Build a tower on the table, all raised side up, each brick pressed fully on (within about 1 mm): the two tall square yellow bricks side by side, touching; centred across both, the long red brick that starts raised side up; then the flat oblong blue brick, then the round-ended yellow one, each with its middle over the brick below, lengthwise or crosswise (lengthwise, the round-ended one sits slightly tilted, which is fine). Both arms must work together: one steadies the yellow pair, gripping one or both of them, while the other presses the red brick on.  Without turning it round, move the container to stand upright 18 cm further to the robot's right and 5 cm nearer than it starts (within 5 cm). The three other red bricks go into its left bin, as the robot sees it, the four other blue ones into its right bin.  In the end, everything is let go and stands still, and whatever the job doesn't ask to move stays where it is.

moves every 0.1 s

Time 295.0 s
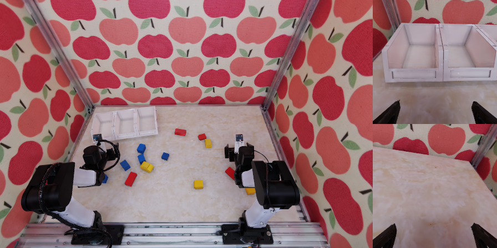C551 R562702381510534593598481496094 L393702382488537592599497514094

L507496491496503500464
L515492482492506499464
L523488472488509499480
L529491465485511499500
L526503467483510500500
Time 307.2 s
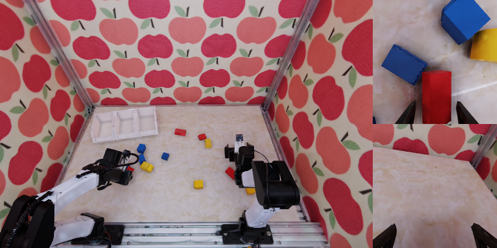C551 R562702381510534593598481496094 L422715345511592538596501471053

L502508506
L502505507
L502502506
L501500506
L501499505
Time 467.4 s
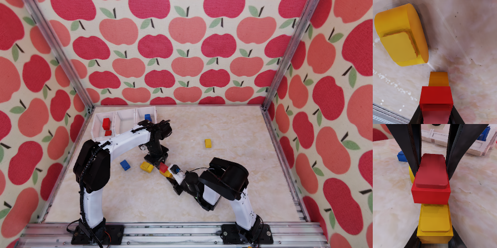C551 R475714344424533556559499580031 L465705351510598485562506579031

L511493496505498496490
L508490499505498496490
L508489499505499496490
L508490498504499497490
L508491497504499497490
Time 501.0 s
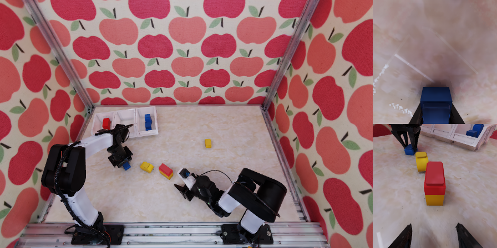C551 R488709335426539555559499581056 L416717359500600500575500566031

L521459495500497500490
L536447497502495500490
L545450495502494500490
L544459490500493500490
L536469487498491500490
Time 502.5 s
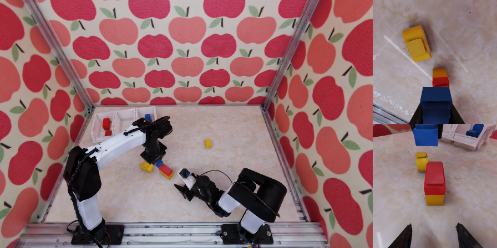C551 R488709335426539555559499581056 L462694351501600501566499575031

L521503494498493501490
L518506494499494501490
L518508493499495501490
L519507493499496500490
L517506496500497500490
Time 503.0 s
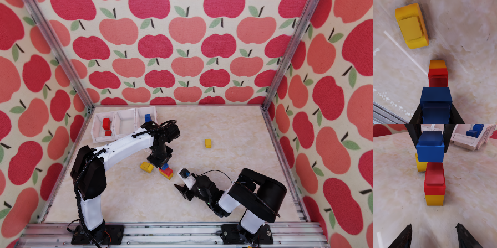C551 R488709335426539555559499581056 L468696349500600500562500578031

L513507498500497500490
L512507499
L511508498
L510509497
L508510496
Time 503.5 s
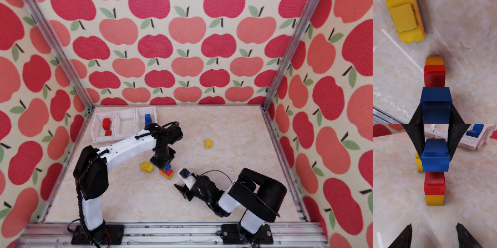C551 R488709335426539555559499581056 L471698348501600501561499579031

L506509496
L504507497
L504505498
L503505498
L503505497
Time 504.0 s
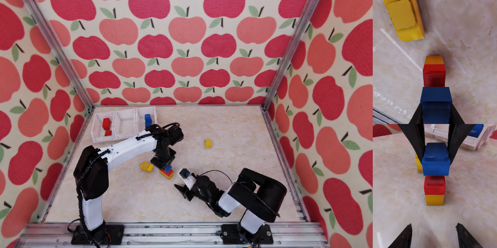C551 R488709335426539555559499581056 L471699348501600501561499579031

L503505497
L503504498
L501502499
hold
hold
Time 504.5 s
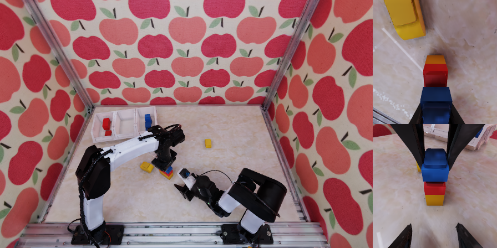C551 R488709335426539555559499581056 L472701347500600499560501580031

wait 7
L501499500
hold
L500500500
L500501500
L500502500
L500502500
L501502500
L500503500
L500503500
L500503500
L500503499
L499503499
L499502499
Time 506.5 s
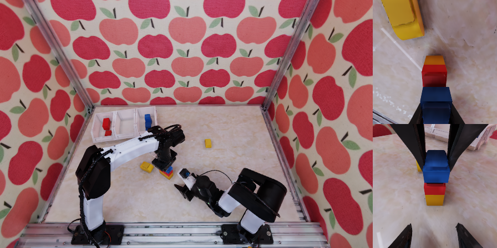C551 R488709335426539555559499581056 L472701347500600500560500580031

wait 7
L500500500
L500501500
hold
L500502500
hold
L500502500
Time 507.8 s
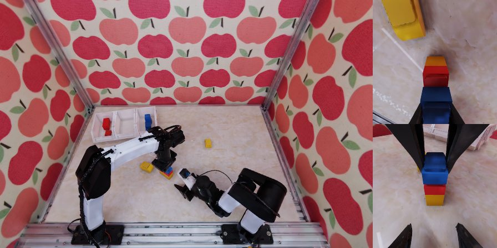C551 R488709335426539555559499581056 L472702347500600500560501580031

L500502500
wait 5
L501502500
L500502500
L500502500
L500504500
L501504500
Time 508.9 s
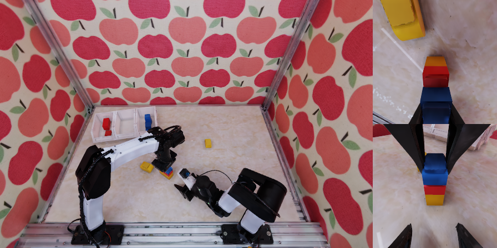C551 R488709335426539555559499581056 L472702347500600500560500580031

L500506500
L500507500
L500509500
L501510500
L501511500
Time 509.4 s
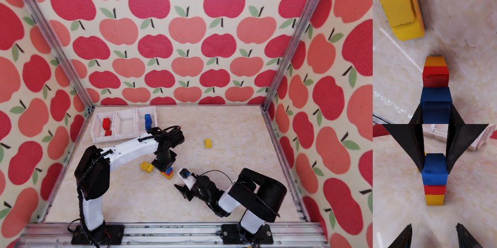C551 R488709335426539555559499581056 L472702347501600501560499580031

L501513500
L501513500
L500513500
L500512500
L501510500
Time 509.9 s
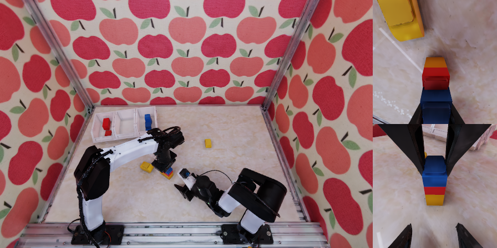C551 R488709335426539555559499581056 L472703347501600501560499580031

L501509500
L501509500
L501509500
L501508500
L501508500
L500508500
L501508500
L500508500
L501508500
L500508500
L500508500
L501503501
L501499501500500500490
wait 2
L501499501500500500532
L501499501500500500532
L501498500500500500523
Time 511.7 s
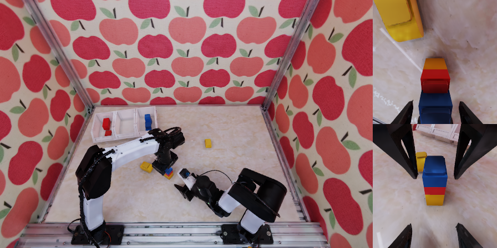C551 R488709335426539555559499581056 L472705347500600500560500580061

L500495500
L500493500
L500493500
L500493500
L500493500
L500494500
L501494500
L501494501
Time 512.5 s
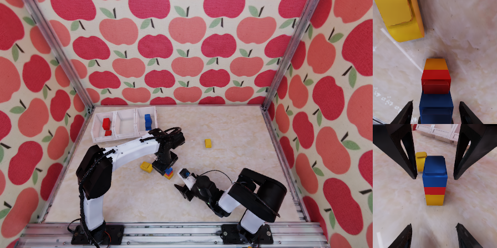C551 R488709335426539555559499581056 L472705347500600500560500580061

L501495501
L500496500
L500497500
hold
hold
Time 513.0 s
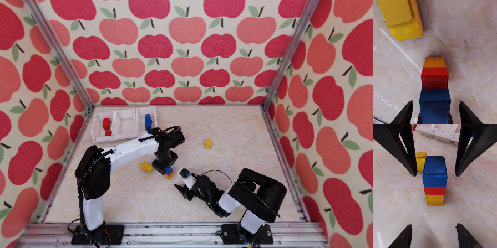C551 R488709335426539555559499581056 L472703347501600501560499580061

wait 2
L500493500
L500484500
L493476502502498498500
L486474503504497496500
L471481506505495495500
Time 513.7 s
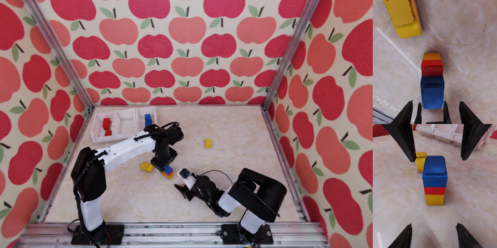C551 R488709335426539555559499581056 L471695348504600505560494580061

L460490510506492495500
L456500514506491496500
L461510517503492498500
L468515517501494500500
L473519516499496502500
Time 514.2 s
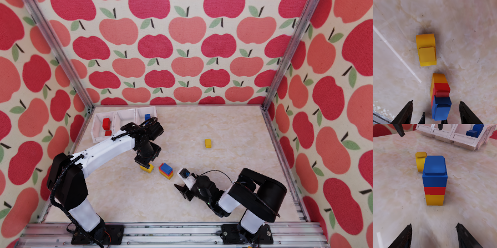C551 R488709335426539555559499581056 L455694352506599509548489587061

L477519512498497502500
L484515508
L488517506497498502500
L491519505496498503500
L492521504495498503500
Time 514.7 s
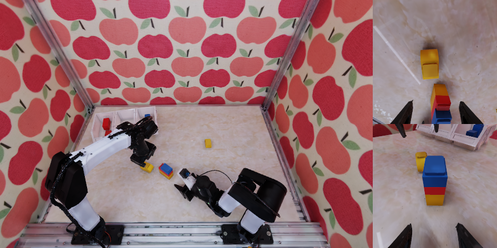C551 R488709335426539555559499581056 L449696354505600508545491589061

L492523504494498504500
L492523503494498504500
L492522503494498503500
L491520503494498503500
L492519503495498503500
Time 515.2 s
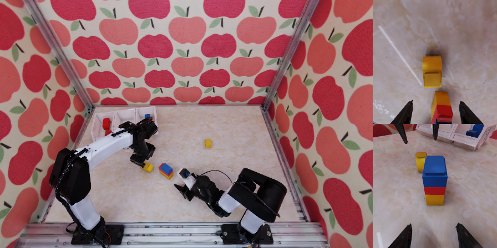C551 R488709335426539555559499581056 L447700355502600504543495590061

L494517502495499503500
L496514501496500502500
L496513501497500502500
L496511501497500502500
L496511501497500502500
